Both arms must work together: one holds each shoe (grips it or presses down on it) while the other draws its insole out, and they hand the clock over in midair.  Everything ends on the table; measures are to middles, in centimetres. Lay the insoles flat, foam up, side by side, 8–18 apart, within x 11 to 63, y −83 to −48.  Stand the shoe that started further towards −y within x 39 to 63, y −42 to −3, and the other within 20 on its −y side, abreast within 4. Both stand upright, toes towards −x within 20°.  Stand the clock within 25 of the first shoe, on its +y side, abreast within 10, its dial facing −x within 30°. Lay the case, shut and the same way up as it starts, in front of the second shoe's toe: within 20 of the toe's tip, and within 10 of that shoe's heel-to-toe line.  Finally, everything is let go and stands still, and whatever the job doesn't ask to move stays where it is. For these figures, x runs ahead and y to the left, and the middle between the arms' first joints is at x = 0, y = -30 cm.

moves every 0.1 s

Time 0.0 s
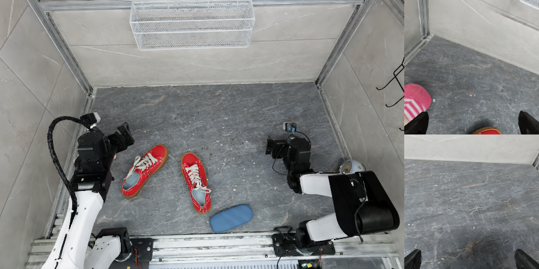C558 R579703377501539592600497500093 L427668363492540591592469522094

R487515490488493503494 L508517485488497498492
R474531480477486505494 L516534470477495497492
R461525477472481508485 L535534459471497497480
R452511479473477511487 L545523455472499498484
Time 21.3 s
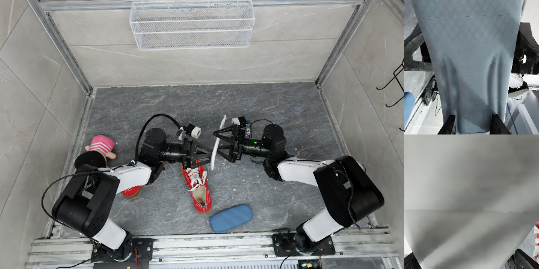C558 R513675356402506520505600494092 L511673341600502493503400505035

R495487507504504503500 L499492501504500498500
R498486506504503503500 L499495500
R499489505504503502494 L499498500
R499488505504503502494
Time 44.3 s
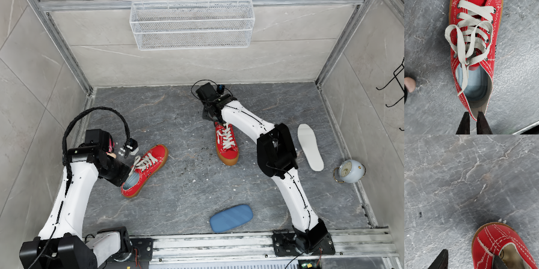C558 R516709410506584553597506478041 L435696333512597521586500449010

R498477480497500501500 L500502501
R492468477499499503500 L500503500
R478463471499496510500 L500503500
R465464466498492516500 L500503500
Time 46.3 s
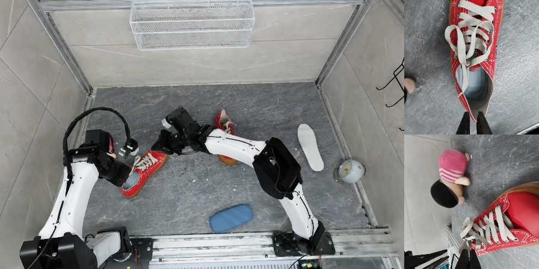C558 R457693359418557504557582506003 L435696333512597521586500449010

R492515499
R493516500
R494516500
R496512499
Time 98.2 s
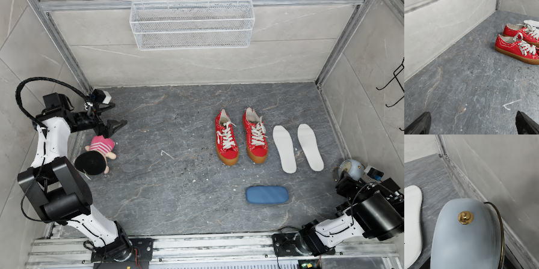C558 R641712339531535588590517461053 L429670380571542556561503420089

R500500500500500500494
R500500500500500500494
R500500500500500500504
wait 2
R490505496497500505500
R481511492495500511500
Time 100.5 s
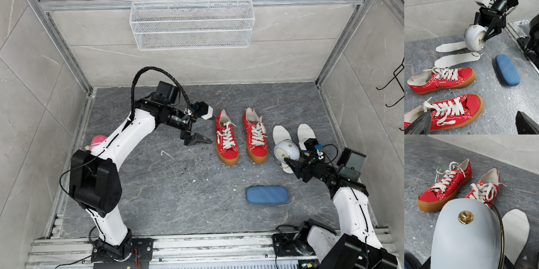C558 R577688349440541568574498567053 L513668361590542491487507401089

R432474506507459495500 L553514490501511500500
R434475505506461496500 L543514492501509500500
R444479503506468498500 L524508499501504500500
R453482501505473499500 L511502504
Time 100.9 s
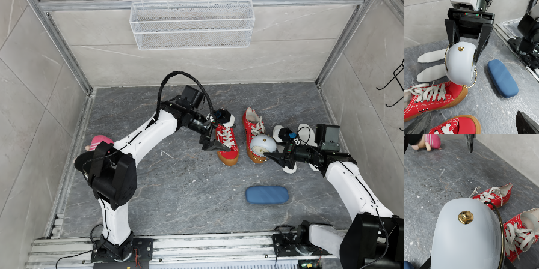C558 R558682353421543543543489590053 L527672356588543481476506403089

R472487496503483501500 L502498506
R485490494501490502500 L500497506
R493492492500495503500 L506499507502498499500
R495492492500496504500 L512500509503497499500
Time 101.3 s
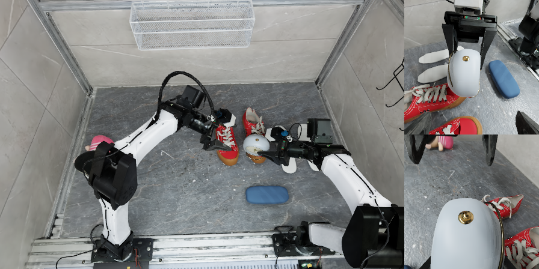C558 R553681354418544537535487593053 L527672357589543482477508403089

R496492494500497504500 L519504506503498499500
R496492494500497504500 L523509502
R496492494500497504500 L526512498
R497492496501497503500 L526513498
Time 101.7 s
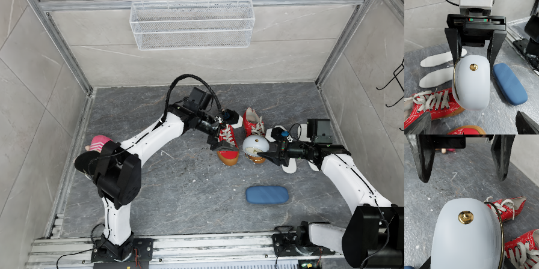C558 R553680352417543535533489594053 L534673357589542483477510403089

R498493497 L524515498
R499495499 L524517498
R500498499 L522519497498498501500
L521521495497499502500
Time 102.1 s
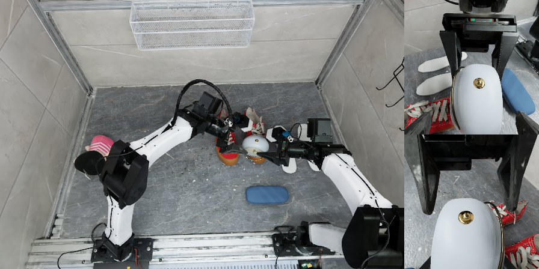C558 R552679352415541534531488594053 L542676356589542483476510403089

L516520495497499502500
L512517496498499502500
L507512499
L503509500
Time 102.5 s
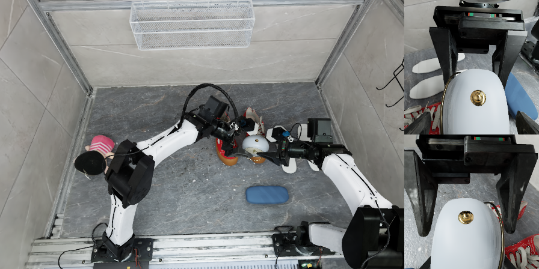C558 R552679352415541534531488594053 L545678354589542482476509403089

L501509501499499501494
L501510501499499501494
L501510500499499501488
L500510500499499501488
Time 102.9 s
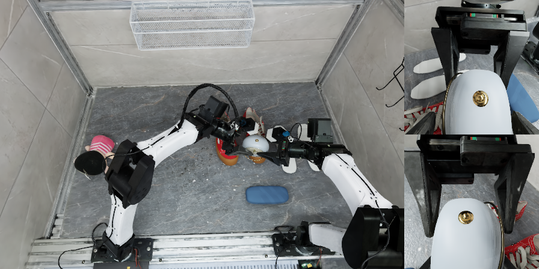C558 R552679352415541534532488594053 L545679355589542483477509403077

L500510500499500502488
L500507499499500501488
L500503499500500501488
L500499499500500500488
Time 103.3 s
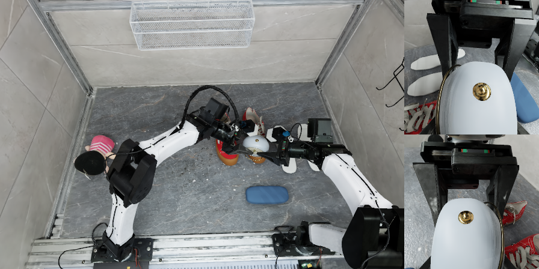C558 R552679352415541534532488594053 L546681355588543483477507403059

L500497499500500500488
L500498499500500500488
L500497500500500500488
L500497500500500500494
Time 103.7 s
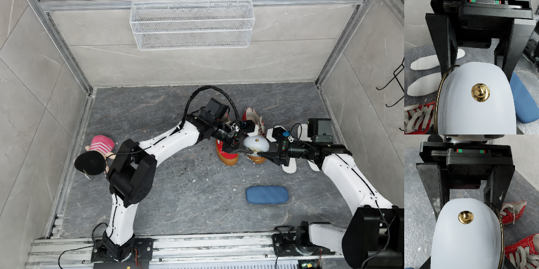C558 R552679352415541534532488594053 L546681355588543482477507403053

L500498500500500500494
L500498500500500500494
L499498500500500500504
L499498500
L500498500
L500498500
L499498500
L500498500
L499498500
L500498500
L500498500
L500498500
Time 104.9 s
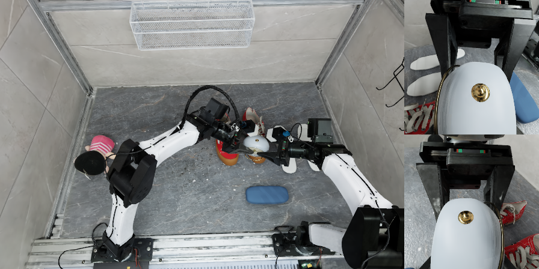C558 R552679352415541534532488594053 L546681355588543482477507403053

L500498500
hold
hold
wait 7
R500501501500501499532
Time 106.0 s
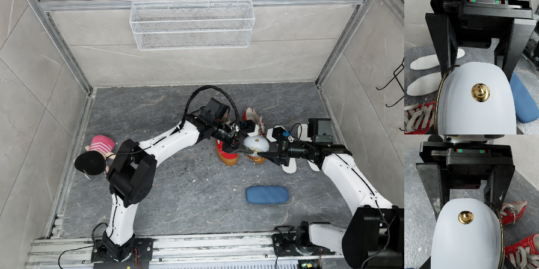C558 R552679352415541534532488594059 L545681355588544482477507403053

R500501501500501500532
R500501500500500500519 L500498501
R500502499 L501496501
R499503498 L501496502502500498500
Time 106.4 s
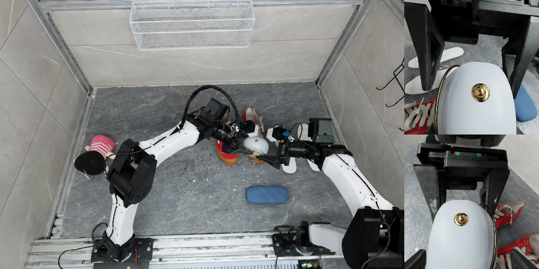C558 R552678352416541535532485594084 L545682354588544482477506403053

R499503498 L501496502
R504503487494498501500 L501497502
R508503476491496501500 L501497501
R516496473492496502500 L501497501
R520485475496496502500
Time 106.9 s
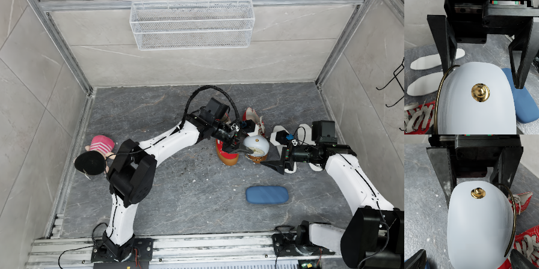C558 R557680348416545532532492594084 L546681355588544483477507403053

R524475482501496503500 L492502498499502501500
R524473486503497503500 L483505496497503502500
R520478491503498503500 L470508498495502504500
R516482495503498503500 L458508502493501504500
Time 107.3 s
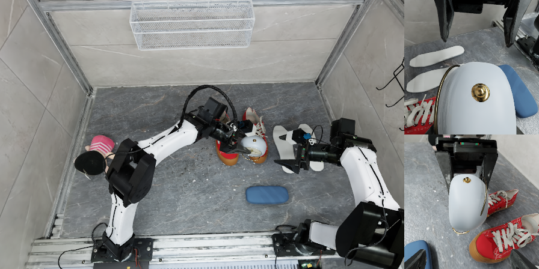C558 R566674347418544535533487593084 L542683356587545482477506403053

R510485496502498503500 L459507501492501504500
R504488498501498504500 L458506501492501503500
R499490497500498504500 L459507499492501503500
R497491498500498504500 L456508500491501503500
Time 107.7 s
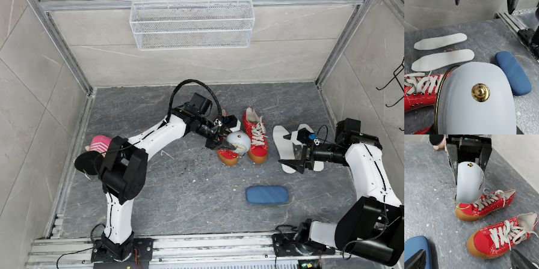C558 R569673346417544535532485594084 L530685361586548484481501402053

R498491499500499504500 L464506498492501502500
R498491500500499504500 L464507498492501501500
R498492500499500504500 L464508497491500501500
R499493500499500504500 L459510499490500501500
